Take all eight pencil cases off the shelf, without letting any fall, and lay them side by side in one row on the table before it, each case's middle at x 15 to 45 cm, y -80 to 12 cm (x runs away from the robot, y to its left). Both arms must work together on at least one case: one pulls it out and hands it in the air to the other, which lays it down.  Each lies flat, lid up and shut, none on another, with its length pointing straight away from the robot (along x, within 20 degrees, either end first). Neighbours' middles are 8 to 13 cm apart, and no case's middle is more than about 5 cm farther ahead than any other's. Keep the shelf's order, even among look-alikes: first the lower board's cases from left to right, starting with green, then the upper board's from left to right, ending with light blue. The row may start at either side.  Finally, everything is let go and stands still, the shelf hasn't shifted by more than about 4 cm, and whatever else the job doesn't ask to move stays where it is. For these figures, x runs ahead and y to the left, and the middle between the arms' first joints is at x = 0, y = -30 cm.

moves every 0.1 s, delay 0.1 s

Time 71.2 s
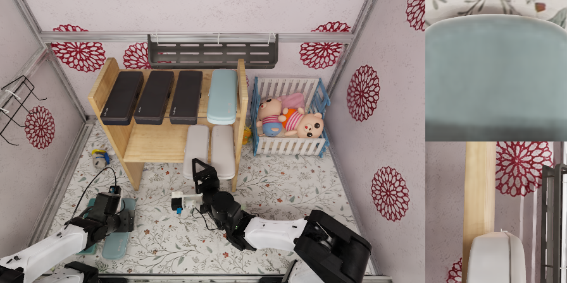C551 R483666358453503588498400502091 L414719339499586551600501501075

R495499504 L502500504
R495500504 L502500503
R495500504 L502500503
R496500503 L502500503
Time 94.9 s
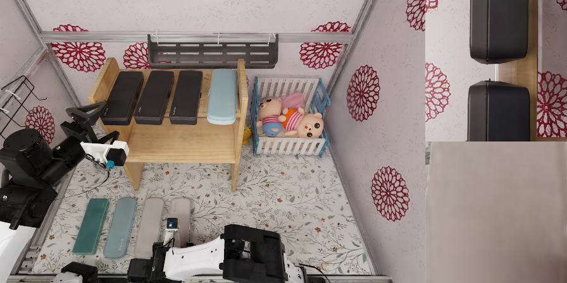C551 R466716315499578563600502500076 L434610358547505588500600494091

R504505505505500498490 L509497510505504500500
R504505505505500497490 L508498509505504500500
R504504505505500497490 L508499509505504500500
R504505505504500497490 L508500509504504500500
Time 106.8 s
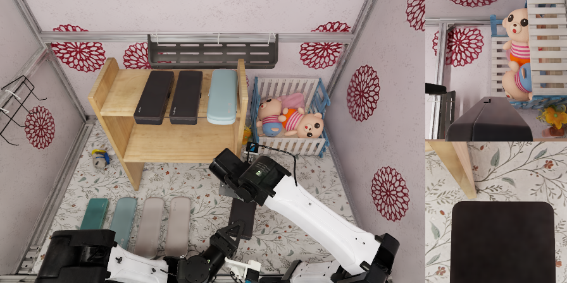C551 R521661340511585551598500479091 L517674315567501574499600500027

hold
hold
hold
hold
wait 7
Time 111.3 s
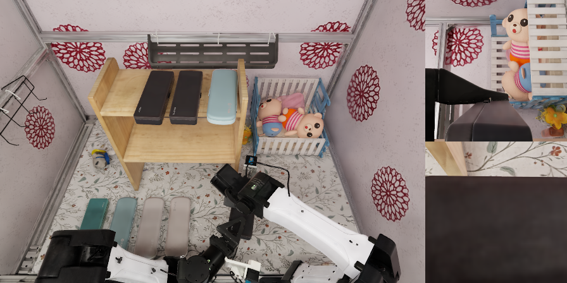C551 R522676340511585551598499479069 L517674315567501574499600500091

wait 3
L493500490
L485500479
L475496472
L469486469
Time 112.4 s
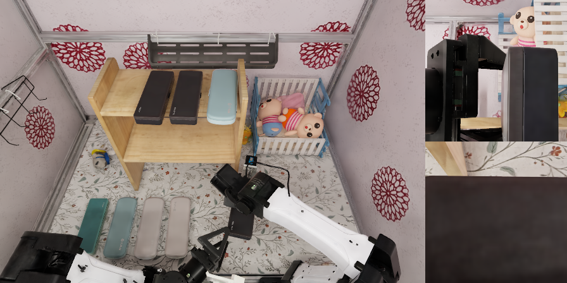C551 R522676340511585551598499479069 L504665307567499574502600500091

L472483511500497504500
L468482514500497505500
L477487510500498504500
L479488510500498504500
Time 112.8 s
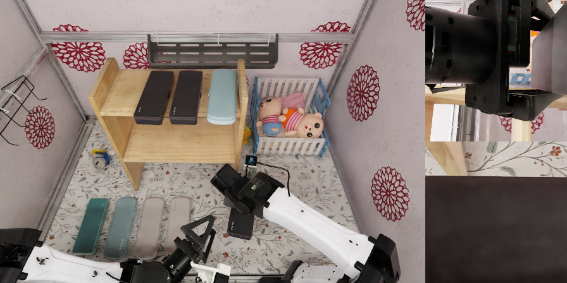C551 R522676340511585551598499479069 L495657310564498576503600500091

L479490512500498506500
L475483515500498506500
L480484511500500504500
L482482510500500504500
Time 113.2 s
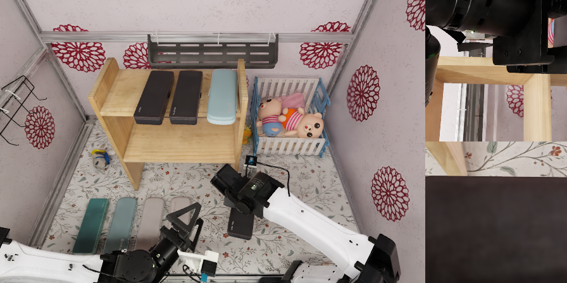C551 R522676340511585551598499479069 L487650315561499579502600500091

L484480511500501504500
L480473514500500503500
L484475510
R493501501 L485475510500501502500
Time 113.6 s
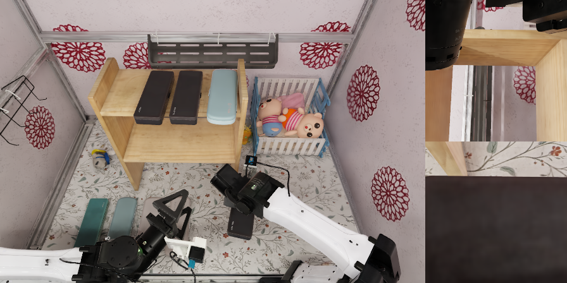C551 R522676340511585551598499479069 L480643320559499581501600500091

R486502501 L486477512500501504500
R481503503500499500490 L482473517500500504500
R482501504 L485476511
R479502505502499502490 L486476510500501503500
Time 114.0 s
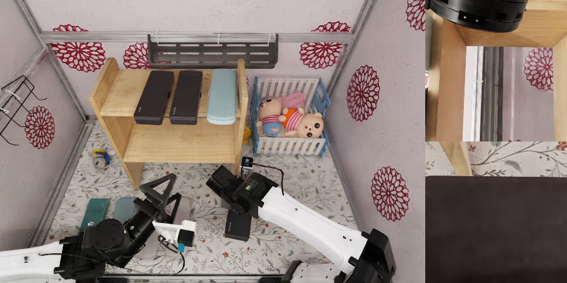C551 R519678339512586550598497481069 L473635326556499583501600500091

R477504505502498502490 L486477512500502504500
R472508505502497502490 L482472517500500503500
R478506506502498501490 L486476511
R477512505502496502490 L487475509500503502500
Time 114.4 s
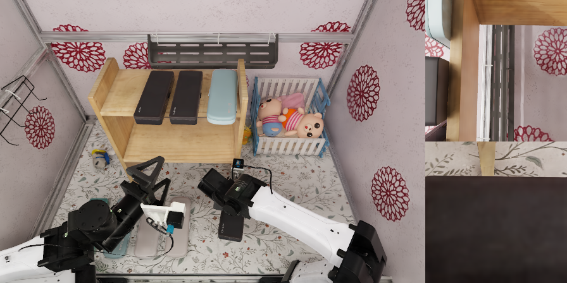C551 R512681340510586550599498485069 L466625333552499585502600500091

R475518505502494502490 L486475511500504503500
R471526504502492501490 L481470516500503503500
R477524503501492500490 L488476509500504502500
R475526503501492500490 L491478508500506503500
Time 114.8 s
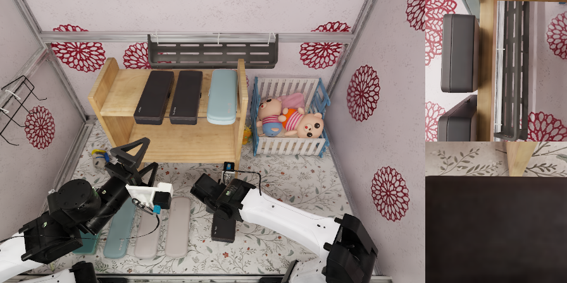C551 R507687340506586551599499490069 L459617339550499587502600500091

R472528503501493501490 L491480511499506504500
R469534501501492501490 L487475515500506503500
R472539501500494501490 L494479519500507502500
R474540501501496501490 L503488520500508503500
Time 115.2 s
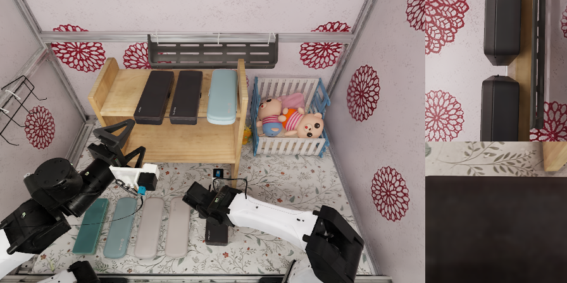C551 R499698340503586552600498497069 L452608346549498587502600501091

R477535502501497502490 L508494518499509503500
R482533501501498502490 L513499520500508503500
R488528502 L514499518501507501500
R490525502 L514498517503506500500
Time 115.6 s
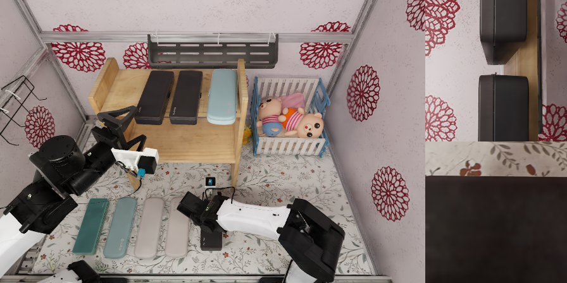C551 R495708341502586551600498500069 L453610354552504586499600496091

R492521501 L511491512505505499500
R493518500 L508488510506504498500
R495515500 L508488508505503499500
R496514500 L507489507505502499500
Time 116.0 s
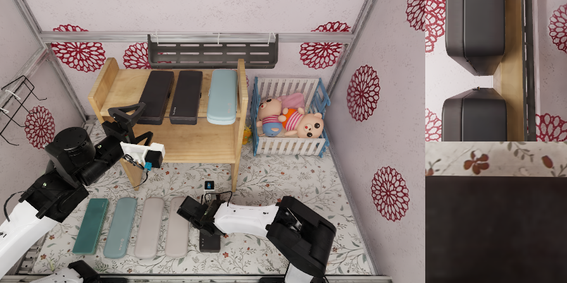C551 R494713341501585552600499500069 L456613360554505584498600495091

R497513500 L506489507505502499500
R497513499 L505488506505502499500
R498513499 L505487506505502499500
R499514498 L505488506505502499500
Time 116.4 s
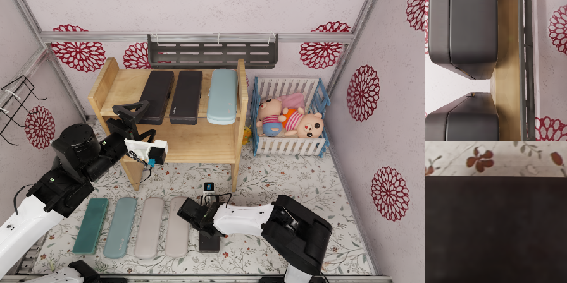C551 R494716341500585552600500500069 L457614363554506584498600495091

R499511498 L504487504505502499500
R499508498 L503486501505501499500
R498506499 L503485499505501499500
R499506498 L502485499505501499500
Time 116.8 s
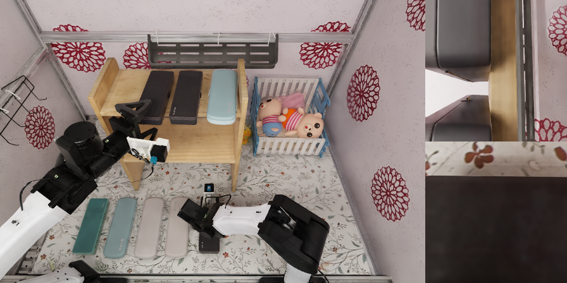C551 R494718341500585553600500500069 L458614364554506584498600495091

R499506498 L502486499505501499500
R500506498 L502487499505501499500
R500505498 L502489499504501499500
R500503499 L502492498503501499500
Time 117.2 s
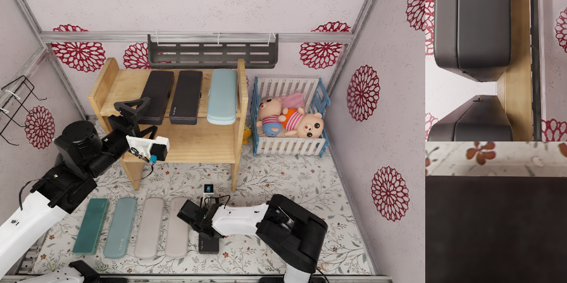C551 R493719341501585552600499500069 L458612364554502584499600498091

L502496499
hold
hold
hold
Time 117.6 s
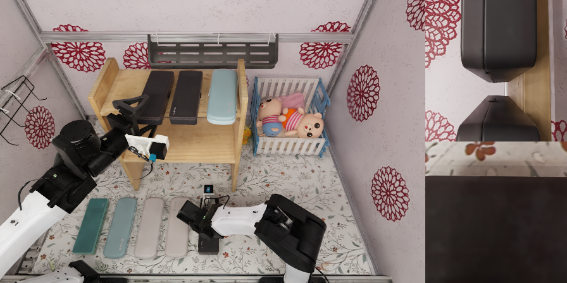C551 R493719341501585552600499500069 L458610364555500584500600500091

hold
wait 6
R500499500500500500524 L500502500499500501460
R500499500500500500524 L500502500499500501460
R500499500500500500521 L500501500499500500460
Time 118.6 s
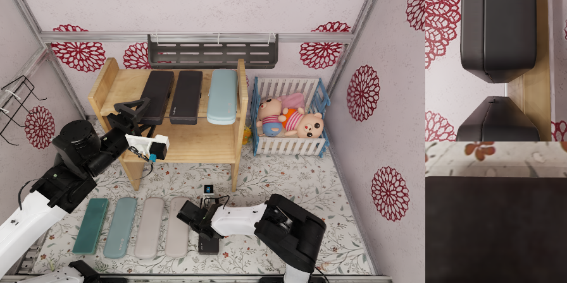C551 R493719341501585552600499500080 L458610364555501584499600500062

L500501500499500500460
L500501500499500500460
L500500500500500500474
L500500499500500500475
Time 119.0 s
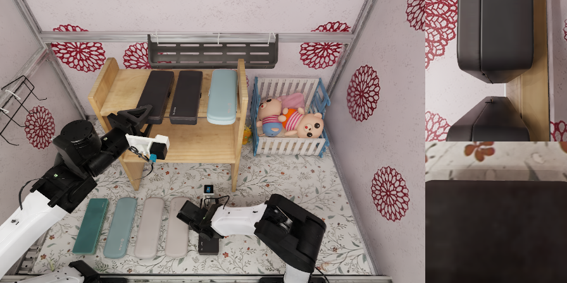C551 R493719341501585552600499500091 L458611364555501584499600499027

L499500499500500500475
R497488500
R494477500
R491463500
R490452500
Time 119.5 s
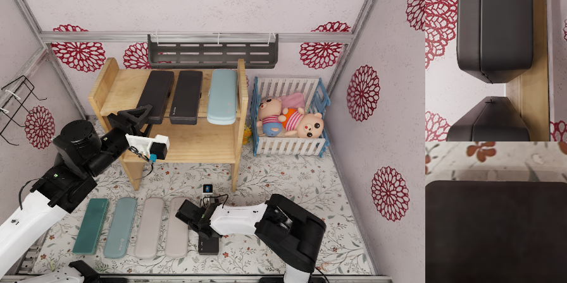C551 R492717341502586552600498500091 L458611364555501584499600499027

R495462499
R504465498 L500488498
R511467496 L500476497
R518462496 L499464493
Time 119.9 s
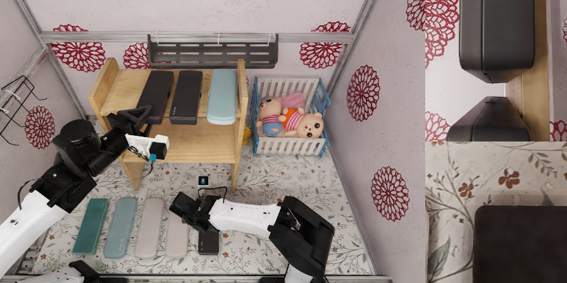C551 R489706341500585553600500500091 L458610364555502584499600499027

R521457498 L500459490
R526457498 L499470480
R529460498499501499500 L499482472
R530463499 L497495466497498502490
